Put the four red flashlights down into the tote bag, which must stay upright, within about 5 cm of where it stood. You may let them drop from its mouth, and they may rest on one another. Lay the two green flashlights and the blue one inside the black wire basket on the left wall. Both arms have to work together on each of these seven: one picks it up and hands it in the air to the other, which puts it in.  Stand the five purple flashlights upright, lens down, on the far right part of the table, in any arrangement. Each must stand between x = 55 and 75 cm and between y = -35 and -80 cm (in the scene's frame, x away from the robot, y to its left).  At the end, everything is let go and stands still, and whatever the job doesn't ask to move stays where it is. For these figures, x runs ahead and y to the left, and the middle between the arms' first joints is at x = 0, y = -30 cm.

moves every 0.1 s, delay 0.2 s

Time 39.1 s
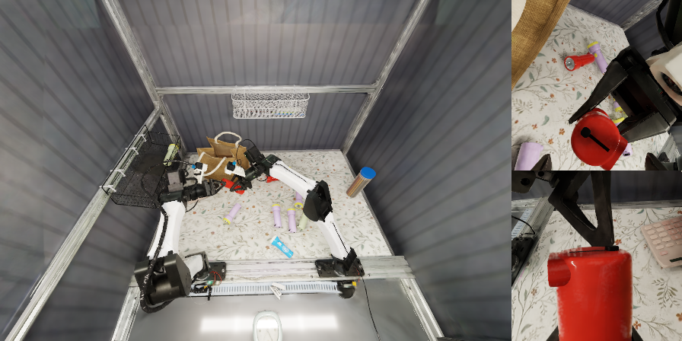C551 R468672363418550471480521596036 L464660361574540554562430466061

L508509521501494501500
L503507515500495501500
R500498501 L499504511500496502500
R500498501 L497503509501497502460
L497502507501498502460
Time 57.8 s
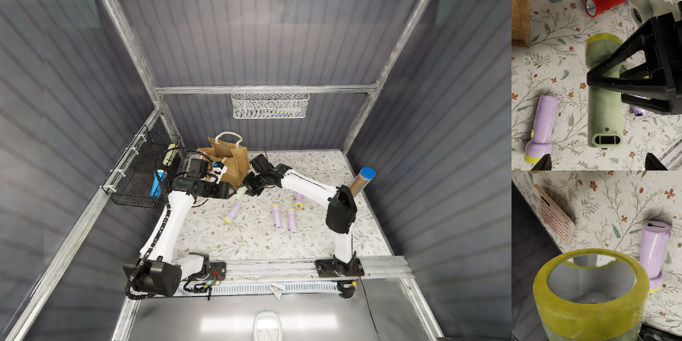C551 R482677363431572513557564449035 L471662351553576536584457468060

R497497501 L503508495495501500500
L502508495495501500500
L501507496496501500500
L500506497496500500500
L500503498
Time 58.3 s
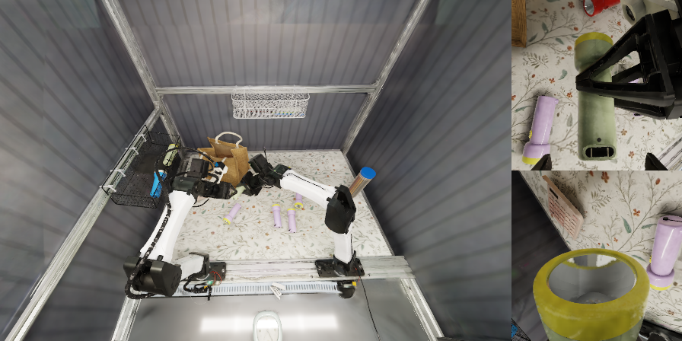C551 R479675363429569512556567450035 L472663351554577535584456467060

L500501498
hold
hold
hold
hold
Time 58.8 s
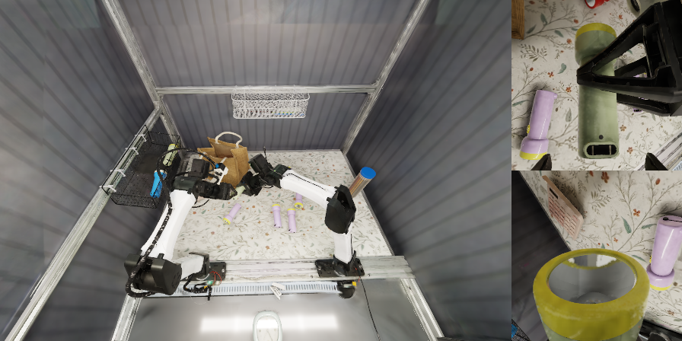C551 R479675363429569512556567450035 L472664350554578533584455469060

R500500500 L509509513504497500500
L517519525507494500500
L519526524505495501500
L514523523504495501500
L506511518504496501500
L500505512504497502500
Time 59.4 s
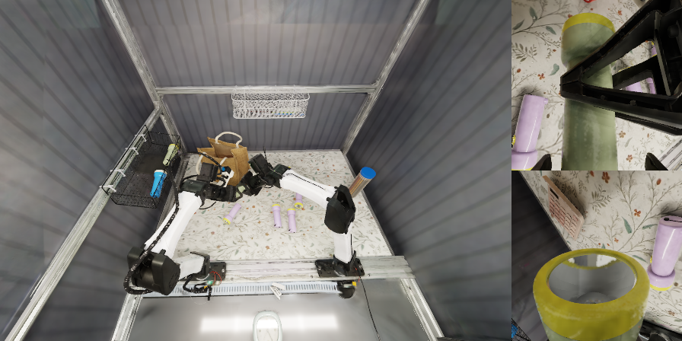C551 R479675363429569512556567450035 L478673352554578531583454470060

L498500508504498502460
L498499506503499502460
L498500505503499502478
L501498504503501500486
R500499500500500501522 L501498503503501500486
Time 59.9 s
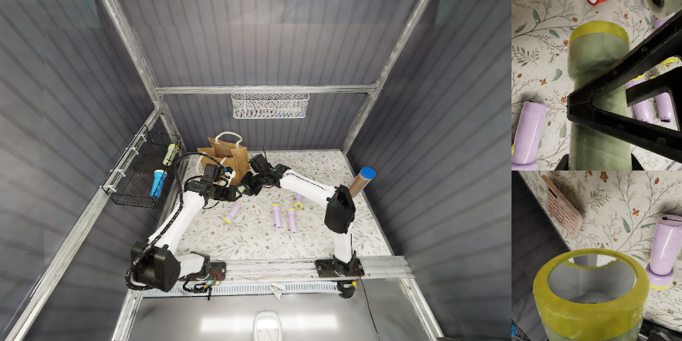C551 R479675363429569512556566450035 L479675354553578533584455471034

R501499500500500501522 L501498502503501500486
R501499500500500501516 L501498502503501500490
R502500500 L501497503503501500490
R518494493499498497500 L501496503503502500490
R534489487498495494500 L501496503503502500490
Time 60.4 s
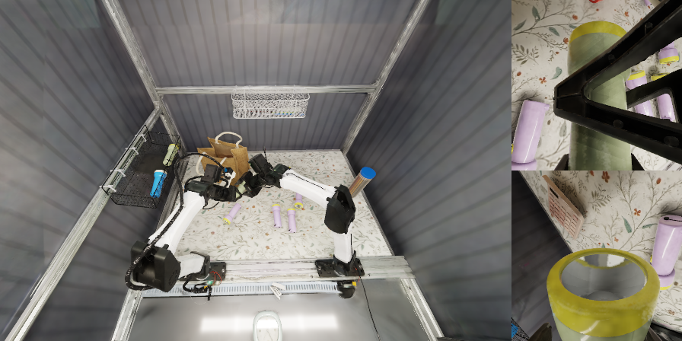C551 R479675363429569512556567450055 L479676353553578532584455471034

R557488493504496484500 L484491500505500507490
R573486502511498476500 L467486497506498514490
R581498511514497472500 L451470502510495519490
R582511515513495470500 L441454509514491521490
R582524515509492470496 L437446515515490522490
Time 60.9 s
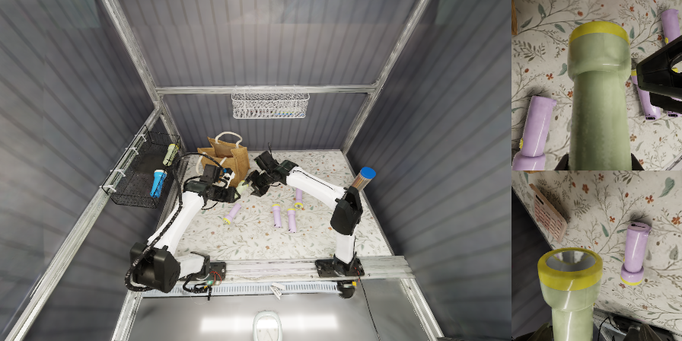C551 R491673362438577513565561454055 L475675353549581533587460470034

R583532513506491470500 L435448515513490523490
R584537510502489471495 L432453514509490524490
R583537508499488472500 L430457514507490524490
R582533507497486474500 L428462514504489524490
R582534506495486474500 L426464513503489524490
